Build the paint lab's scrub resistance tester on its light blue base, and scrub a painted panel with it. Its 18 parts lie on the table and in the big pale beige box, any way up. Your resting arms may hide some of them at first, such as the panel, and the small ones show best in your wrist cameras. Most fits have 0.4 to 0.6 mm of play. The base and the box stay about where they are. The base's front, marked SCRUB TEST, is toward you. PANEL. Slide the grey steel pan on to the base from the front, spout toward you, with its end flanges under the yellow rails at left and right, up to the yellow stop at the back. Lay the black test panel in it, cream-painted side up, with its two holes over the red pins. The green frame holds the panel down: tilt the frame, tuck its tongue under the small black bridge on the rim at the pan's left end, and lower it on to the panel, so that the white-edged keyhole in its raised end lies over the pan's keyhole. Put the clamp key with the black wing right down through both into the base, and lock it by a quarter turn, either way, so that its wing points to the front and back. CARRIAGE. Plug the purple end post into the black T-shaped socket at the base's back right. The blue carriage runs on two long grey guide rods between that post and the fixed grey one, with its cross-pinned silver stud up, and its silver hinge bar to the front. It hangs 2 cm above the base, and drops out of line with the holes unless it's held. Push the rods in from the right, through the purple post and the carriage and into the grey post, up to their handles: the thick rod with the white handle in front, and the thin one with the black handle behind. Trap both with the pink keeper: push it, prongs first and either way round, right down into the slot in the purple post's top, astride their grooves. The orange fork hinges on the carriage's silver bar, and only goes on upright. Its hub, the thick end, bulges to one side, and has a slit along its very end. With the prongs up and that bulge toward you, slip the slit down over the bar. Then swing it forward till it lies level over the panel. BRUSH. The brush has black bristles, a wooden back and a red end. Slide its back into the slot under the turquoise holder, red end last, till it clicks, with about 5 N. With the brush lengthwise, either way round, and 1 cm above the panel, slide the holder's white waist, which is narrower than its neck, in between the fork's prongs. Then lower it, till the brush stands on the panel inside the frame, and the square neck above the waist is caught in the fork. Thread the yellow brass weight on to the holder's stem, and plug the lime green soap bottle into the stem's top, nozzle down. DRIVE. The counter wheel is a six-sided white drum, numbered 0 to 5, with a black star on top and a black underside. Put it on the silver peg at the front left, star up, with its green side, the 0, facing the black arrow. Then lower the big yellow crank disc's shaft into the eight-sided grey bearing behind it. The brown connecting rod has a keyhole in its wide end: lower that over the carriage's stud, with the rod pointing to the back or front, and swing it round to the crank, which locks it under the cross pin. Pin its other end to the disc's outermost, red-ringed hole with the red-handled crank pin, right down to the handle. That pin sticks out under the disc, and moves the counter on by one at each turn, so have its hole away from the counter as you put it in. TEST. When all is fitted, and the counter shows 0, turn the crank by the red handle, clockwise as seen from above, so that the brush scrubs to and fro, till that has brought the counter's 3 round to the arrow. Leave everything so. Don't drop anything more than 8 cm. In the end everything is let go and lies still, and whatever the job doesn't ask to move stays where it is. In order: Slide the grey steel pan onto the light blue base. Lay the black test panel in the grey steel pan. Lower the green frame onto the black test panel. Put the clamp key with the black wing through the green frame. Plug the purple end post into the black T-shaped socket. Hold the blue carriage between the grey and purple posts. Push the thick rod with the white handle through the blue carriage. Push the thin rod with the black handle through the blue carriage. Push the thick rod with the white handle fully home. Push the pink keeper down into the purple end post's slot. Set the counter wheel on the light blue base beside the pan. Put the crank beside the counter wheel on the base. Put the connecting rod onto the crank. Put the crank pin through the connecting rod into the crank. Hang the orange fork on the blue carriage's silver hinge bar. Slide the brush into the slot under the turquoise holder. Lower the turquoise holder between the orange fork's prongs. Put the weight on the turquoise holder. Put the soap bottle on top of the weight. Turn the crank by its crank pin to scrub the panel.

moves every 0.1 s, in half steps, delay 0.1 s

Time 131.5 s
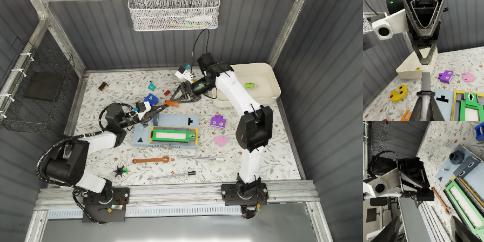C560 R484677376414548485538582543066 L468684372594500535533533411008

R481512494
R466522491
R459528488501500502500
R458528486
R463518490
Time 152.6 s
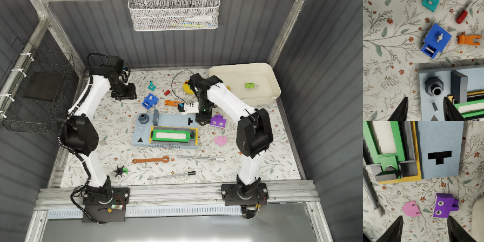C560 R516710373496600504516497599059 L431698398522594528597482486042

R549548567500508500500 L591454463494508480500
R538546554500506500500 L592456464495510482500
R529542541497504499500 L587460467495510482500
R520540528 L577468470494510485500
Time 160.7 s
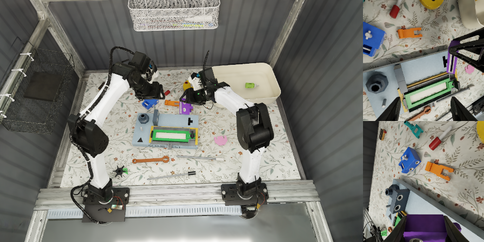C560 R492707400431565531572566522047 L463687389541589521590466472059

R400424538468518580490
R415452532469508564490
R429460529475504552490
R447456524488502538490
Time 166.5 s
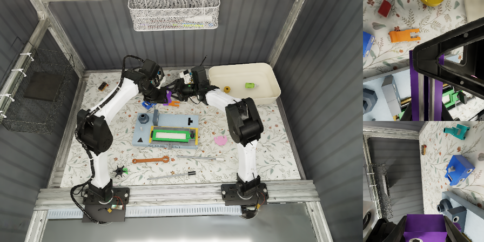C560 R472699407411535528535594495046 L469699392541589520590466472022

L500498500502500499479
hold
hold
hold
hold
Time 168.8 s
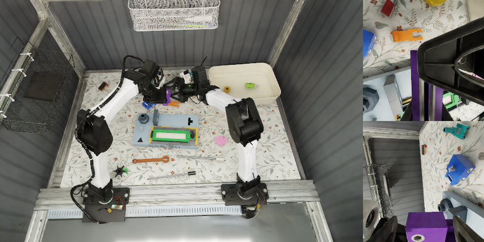C560 R473699407410535528534594494073 L468700392539590521591467473022

L508494502
L506494503
L506494503
L508494502
L508494502
L506494503
L504496503
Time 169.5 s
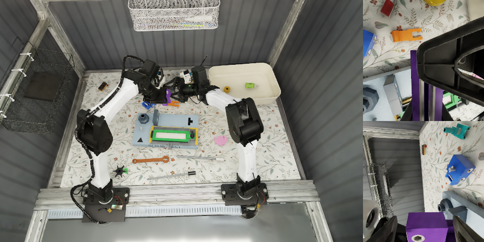C560 R473699407410535528534594495073 L469699392540589521590466473022

L503496501
hold
hold
hold
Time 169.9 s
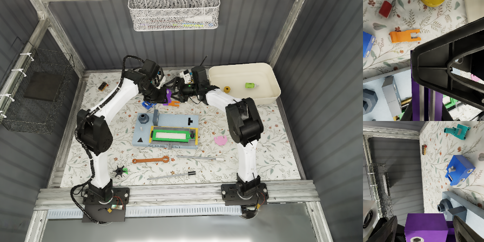C560 R473699407410535528535594495073 L469699392540589521590466472022

R510498497
R520494494
R553488485500502496500
R583480474499502494500
R621492451504510478500
R638510431510516463500
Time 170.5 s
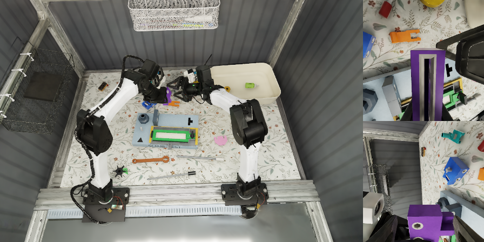C560 R483695406413536532538593497073 L469699392540589521590466472022

R642534406510516447500 L522510495496496509490
R645550402507516437500 L545520487492492515490
R645556402504512432500 L574538474489478531490
R646560404500512432500 L588570462485466544490
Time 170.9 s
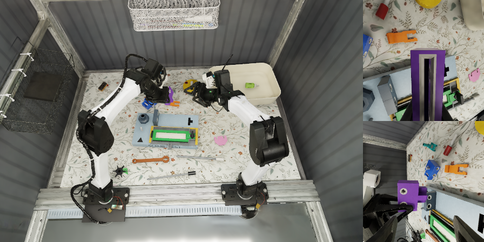C560 R502694394425550543556583501073 L474697391539589522590468471022

R650560404496508432500 L592592451487458552490
R649560400493504431500 L584596446495454555490
R647556401487500430500 L568590450504460546490
R645556398482496428500 L558584456510470536490
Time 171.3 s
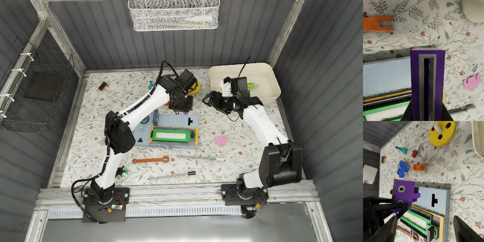C560 R525695383447567552579562501073 L496705382521595523596483480022

R644554396475492427500 L516576475506476528490
R645548393471488425500 L486568499503480523490
R639534403468488431500 L467556515501482520490
R634514415468488436500 L463554515500484521490
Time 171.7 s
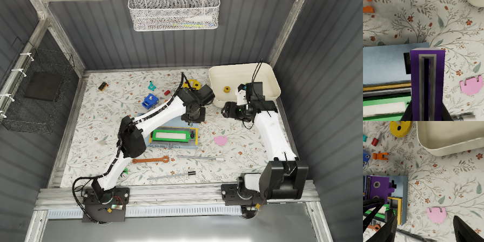C560 R548699372473584548595531499073 L504711374512596526598492485022

R608504435471490450500 L470544512500488516490
R585504448472490460500 L475540509500490516490
R553510458475492475500 L477540508499492514490
R534514470477494483500 L478536510499492514490
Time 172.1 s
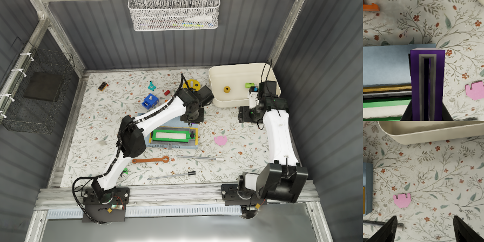C560 R565696365495591541600506500073 L503713375510596526599493487022

R516516475482496492500 L477536508499492514490
R508516482485500497500 L477536508499492514490
R504514482488502499500 L479534507499492514490
R503514485489502501500 L484530504499494512490
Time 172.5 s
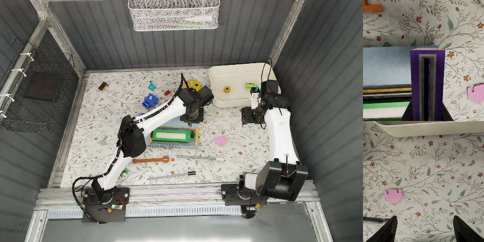C560 R568696364499593537600499503073 L502715376507596527599496489022

R501514486489502501500 L489520501499496507490
R501514486489502501500 L493504499
R501512488490502503500 L497496499
R500510491492502502500 L499496498
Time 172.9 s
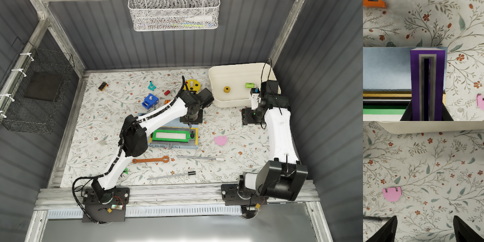C560 R568697363500594535600499503073 L501718376503596527600499491022

R499506494 L499496498
R497500499 L499496498
L499496498
L501494497
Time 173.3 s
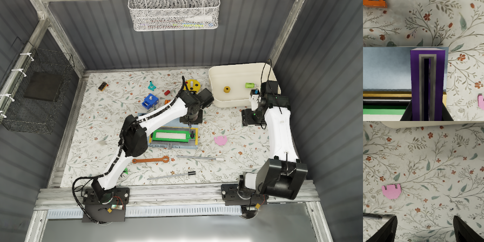C560 R568698362499595532600500503073 L500718376503596527600500491022

L502494499
L503490501
L503490501
L503490501
L503490501
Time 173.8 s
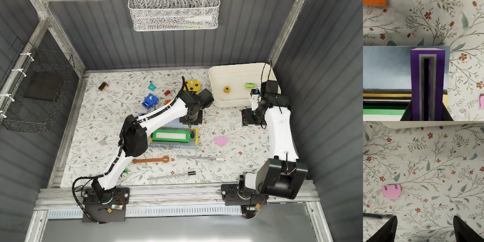C560 R568698362499595532600500502073 L500719376502596526600500491022

L503490501
L503490501
L503490501
L503492501
L503490501
L503492501
L503492501
L503494501
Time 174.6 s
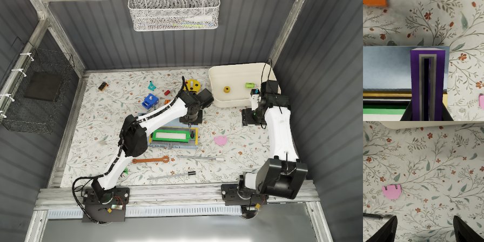C560 R568698362499595532600500502073 L500718376503596526600500491022

L503496501
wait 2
L498504501
L496510500499498498490
L493512499
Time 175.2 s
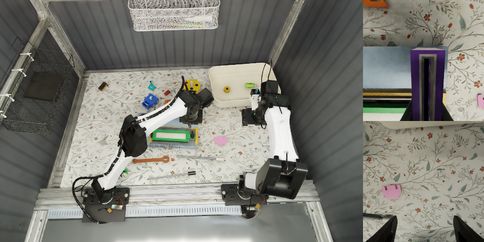C560 R568698362499595532600500502073 L500717376503596527600499491022

L493514499
L495514498
L496514497
L496514497
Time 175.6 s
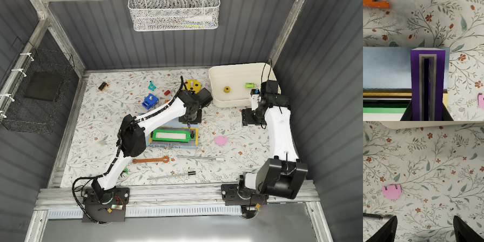C560 R568698362499595532600500502073 L499717376504596527600499491022

L496514497
L496512497
L496512497
L499506498
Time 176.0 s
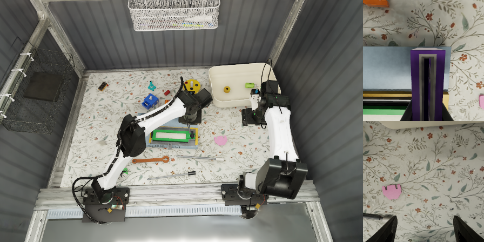C560 R568698362499595532600500502073 L499719376503596527600499492022

hold
hold
hold
hold
hold
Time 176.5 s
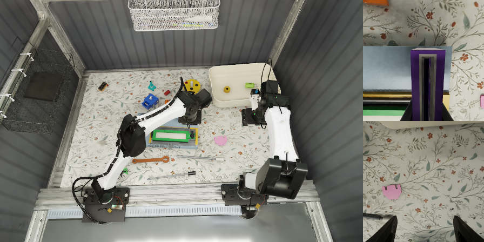C560 R568698362499595532600500502073 L499719376504596526600499492022

L500506500
L500512500
L500512500
L500514500
L500514500
L500512500
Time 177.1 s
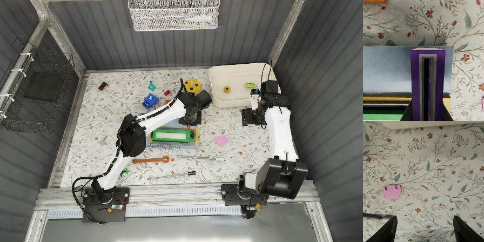C560 R568698362499595532600500502073 L499721376504596526600498492022

L500514500
L500516500
L500516500
L500514500
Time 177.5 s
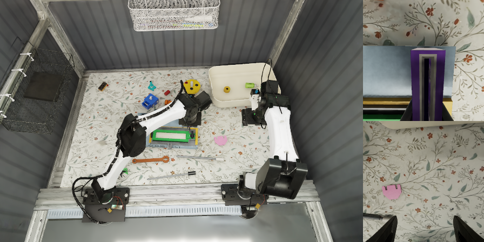C560 R568698362499595532600500502073 L499723376504596526600498492022

L500516500
L498514501
L500516500
L500516500
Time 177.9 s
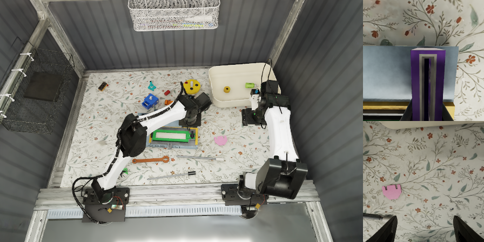C560 R568698362499595532600500502073 L499725376504596526600498492022

L500514500
L500514500
L498512501
L497512499
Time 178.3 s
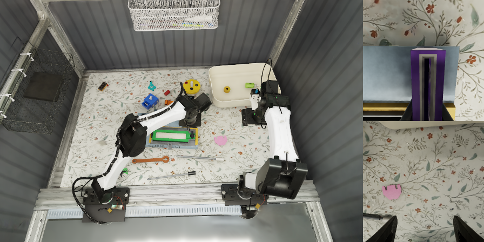C560 R568698362499595532600500502073 L499726376505596527600498492022

L497512499
L497514499
L497512499
L497512499
L497512499
L497512499
L500500500500500500490
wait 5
L500500500500500500528
L500500500500500500528
L500500500500500500524
hold
hold
